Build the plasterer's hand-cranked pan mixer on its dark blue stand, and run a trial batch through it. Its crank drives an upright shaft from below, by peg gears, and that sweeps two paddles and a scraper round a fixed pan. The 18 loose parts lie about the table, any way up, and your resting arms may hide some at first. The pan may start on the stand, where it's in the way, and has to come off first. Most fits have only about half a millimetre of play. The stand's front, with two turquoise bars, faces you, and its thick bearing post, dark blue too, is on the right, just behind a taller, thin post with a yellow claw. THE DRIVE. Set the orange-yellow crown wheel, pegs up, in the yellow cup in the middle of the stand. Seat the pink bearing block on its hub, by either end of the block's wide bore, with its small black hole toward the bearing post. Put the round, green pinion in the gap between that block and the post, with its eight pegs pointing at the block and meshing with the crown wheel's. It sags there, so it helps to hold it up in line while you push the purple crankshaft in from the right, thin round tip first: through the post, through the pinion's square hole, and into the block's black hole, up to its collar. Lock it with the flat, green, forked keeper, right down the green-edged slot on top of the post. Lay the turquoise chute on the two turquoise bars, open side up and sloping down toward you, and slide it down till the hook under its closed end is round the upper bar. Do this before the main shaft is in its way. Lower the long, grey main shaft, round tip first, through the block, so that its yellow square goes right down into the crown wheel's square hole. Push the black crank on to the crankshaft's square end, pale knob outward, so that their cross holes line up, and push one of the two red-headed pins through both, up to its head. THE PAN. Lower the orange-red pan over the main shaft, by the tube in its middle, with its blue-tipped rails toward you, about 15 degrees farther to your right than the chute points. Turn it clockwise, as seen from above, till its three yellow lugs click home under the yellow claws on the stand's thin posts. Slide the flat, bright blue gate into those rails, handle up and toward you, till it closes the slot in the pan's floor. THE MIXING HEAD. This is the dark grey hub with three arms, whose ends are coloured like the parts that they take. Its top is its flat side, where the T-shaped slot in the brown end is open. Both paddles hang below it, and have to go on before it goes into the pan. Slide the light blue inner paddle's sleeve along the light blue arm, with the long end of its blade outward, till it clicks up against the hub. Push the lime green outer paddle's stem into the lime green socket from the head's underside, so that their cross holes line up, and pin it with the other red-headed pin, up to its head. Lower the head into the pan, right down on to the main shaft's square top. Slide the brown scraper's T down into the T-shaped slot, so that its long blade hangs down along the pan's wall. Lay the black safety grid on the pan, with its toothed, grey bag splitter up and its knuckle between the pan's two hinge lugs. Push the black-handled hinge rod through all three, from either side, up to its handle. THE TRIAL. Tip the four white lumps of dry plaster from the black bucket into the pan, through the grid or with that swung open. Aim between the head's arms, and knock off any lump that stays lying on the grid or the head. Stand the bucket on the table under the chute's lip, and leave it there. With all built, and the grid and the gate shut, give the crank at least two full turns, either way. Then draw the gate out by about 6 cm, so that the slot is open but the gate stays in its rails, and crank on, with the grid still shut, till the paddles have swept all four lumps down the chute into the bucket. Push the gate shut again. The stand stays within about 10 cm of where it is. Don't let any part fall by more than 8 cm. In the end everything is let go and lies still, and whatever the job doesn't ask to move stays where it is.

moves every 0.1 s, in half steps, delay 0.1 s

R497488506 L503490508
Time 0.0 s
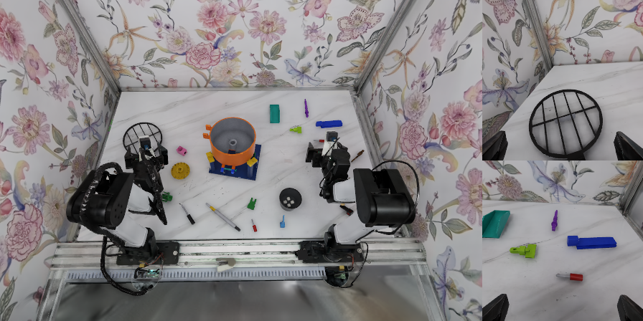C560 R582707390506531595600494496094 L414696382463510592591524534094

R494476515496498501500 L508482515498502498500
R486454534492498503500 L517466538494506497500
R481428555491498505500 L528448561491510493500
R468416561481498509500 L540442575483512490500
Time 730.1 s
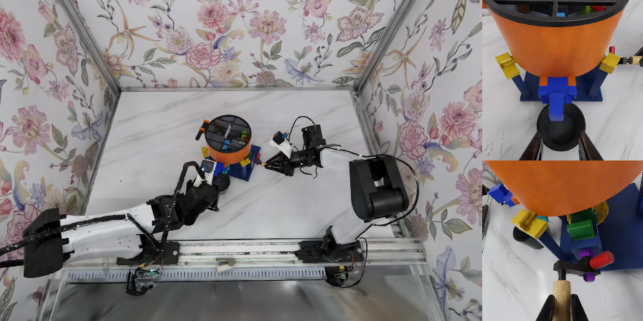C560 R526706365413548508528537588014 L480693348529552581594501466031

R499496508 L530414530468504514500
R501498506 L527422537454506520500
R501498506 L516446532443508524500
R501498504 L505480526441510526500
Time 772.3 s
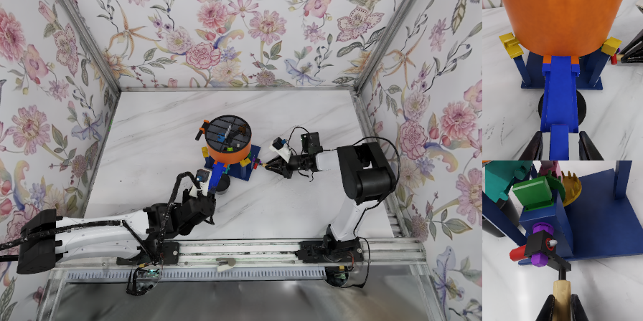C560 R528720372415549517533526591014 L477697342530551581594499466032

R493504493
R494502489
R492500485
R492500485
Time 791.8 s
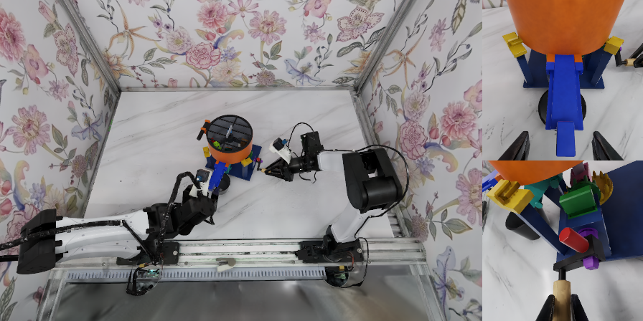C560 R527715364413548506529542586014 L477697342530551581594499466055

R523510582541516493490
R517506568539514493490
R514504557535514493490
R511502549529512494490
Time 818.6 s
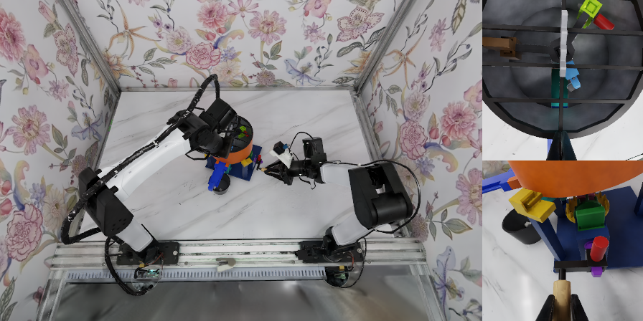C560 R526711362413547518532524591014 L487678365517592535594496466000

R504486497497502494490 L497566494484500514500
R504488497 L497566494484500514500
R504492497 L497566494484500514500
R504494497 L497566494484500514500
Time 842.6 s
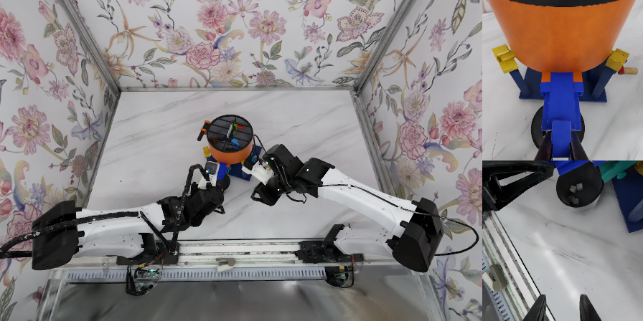C560 R515694331447584509556527578029 L482698348527550582595501469014

L490502501500514500500
L494502501500510500500
L498502500500508500500
hold
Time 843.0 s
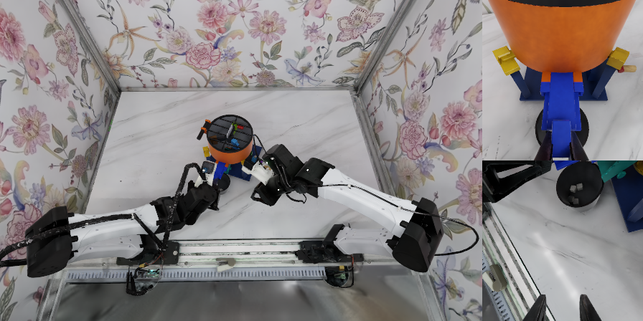C560 R515694331447584509556527578029 L480698349530550581593501464014

hold
hold
hold
L501502496
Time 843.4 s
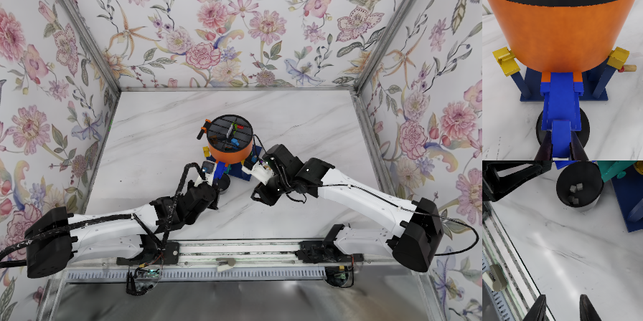C560 R515694331447584509556527578029 L480698349531550581593501464014

hold
hold
hold
hold
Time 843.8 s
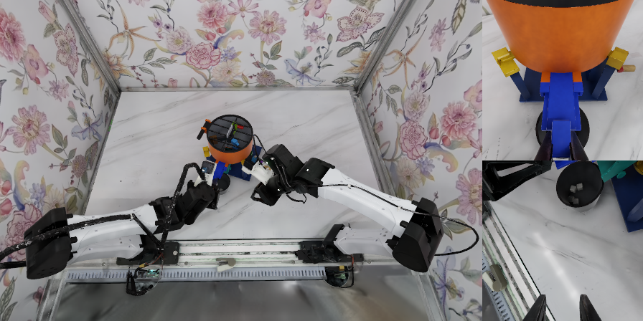C560 R515694331447584509556527578029 L480698349532550581593501463014

L502506500
L504508503498498500500
L505508509
L508508513
L508508515
L510506517
L510506517
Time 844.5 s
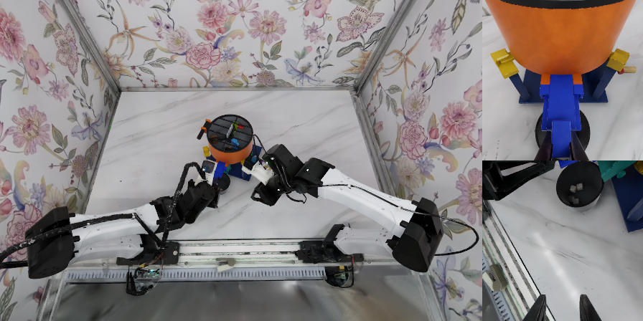C560 R515694331447584509556527578029 L481698350532549581593501463014

L511506519
L511504519
L511504519
L513504519
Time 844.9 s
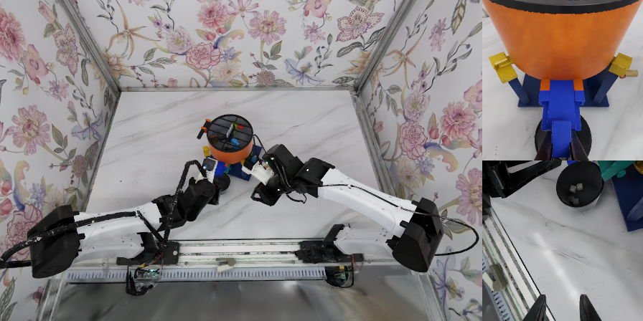C560 R515694331447584509556527578029 L481698352532549581593501463014

L513504519
L513504519
L513504519
L510504515
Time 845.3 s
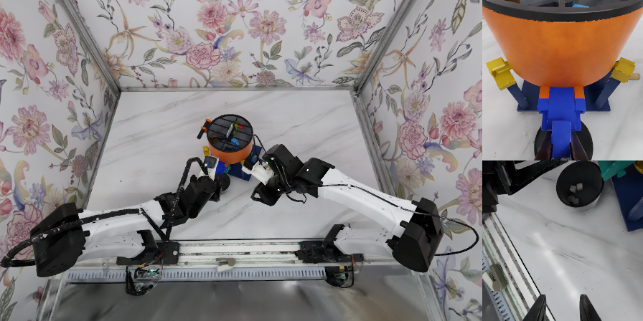C560 R515694331447584509556527578029 L482698355531549581593501464014

L510504511
L507504507
L507504505
L507504505
L507504505
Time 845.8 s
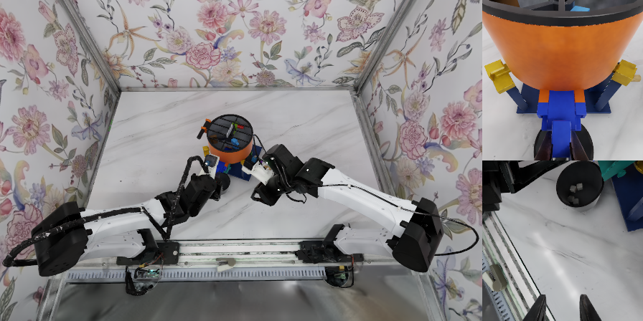C560 R515694331447584509556527578029 L482698355531549581593501463014

L507504505
L504506499
L502506498
L502504498
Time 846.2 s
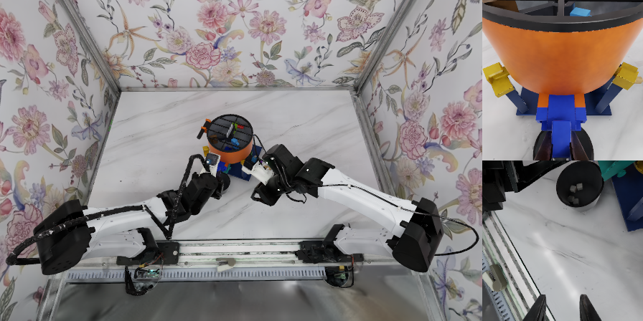C560 R515694331447584509556527578029 L483698356531549581593501464014

L502504498
L502504498498500500521
L502506498498500500521
L500504498500500500512
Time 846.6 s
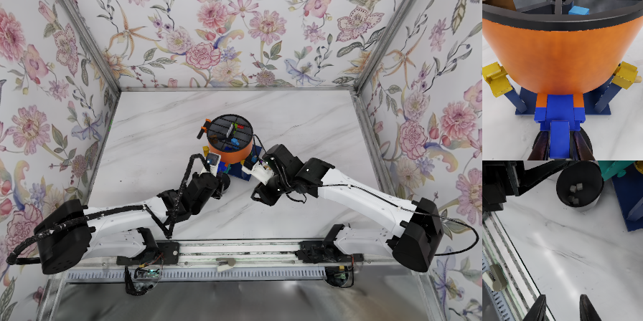C560 R515694331447584509556527578029 L483698356531550581593501463027

hold
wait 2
L492492487
L486484474
L481474462
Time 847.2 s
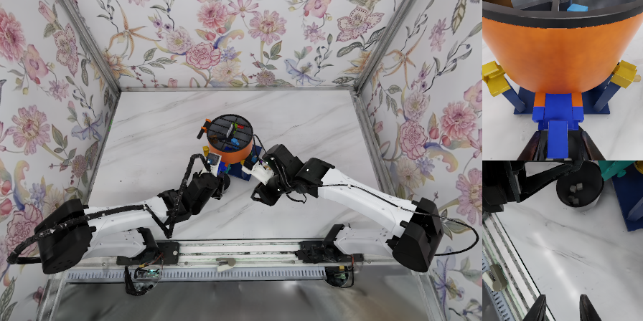C560 R515694331447584509556527578029 L484698356532550580593500463034

L472472459
L469470466499494508500
L470466472497492508500
L473460477499492508500
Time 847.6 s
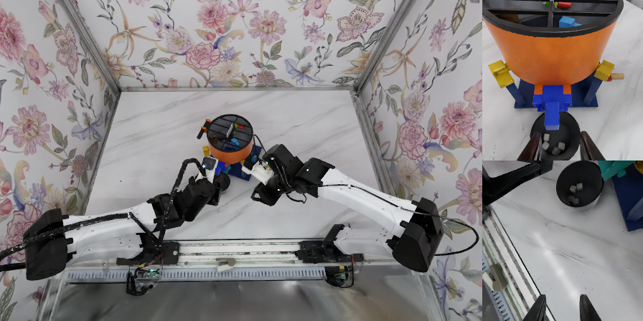C560 R515694331447584509556527578029 L482692349535549580592498461034

L473462479499494508500
L474482487499494510500
L477496493499494510500
L482506498499494510500
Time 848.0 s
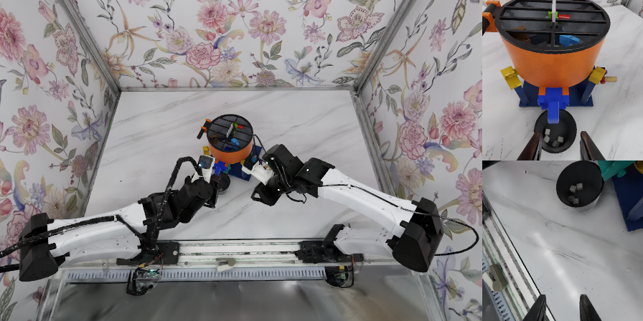C560 R515694331447584509556527578029 L481686347534549580592498462034

L486502500501496508500
L490498499501496506500
L492498501503496504500
L494496501
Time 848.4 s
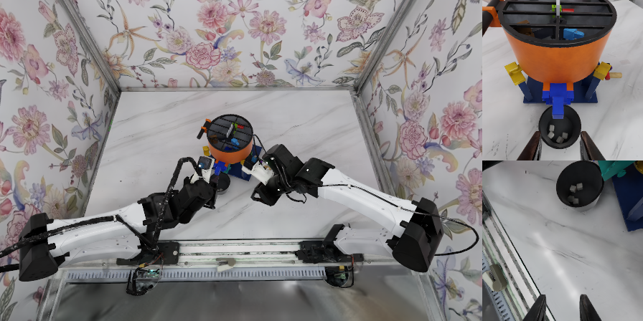C560 R515694331447584509556527578029 L480687346532551580593500463034

L494498501
L496498501
hold
hold
